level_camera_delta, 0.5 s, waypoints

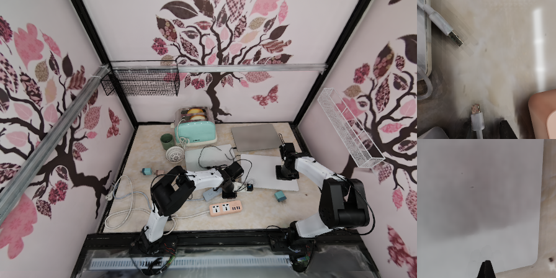R 396 812 417, 22 96 18, 97 -19 -15, 0. L 125 861 347, 36 93 3, -9 6 -99, 25. Camera 877, 0 77 64, 100 1 0

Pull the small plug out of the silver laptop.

R416482566495496503500 L417403517498499502501
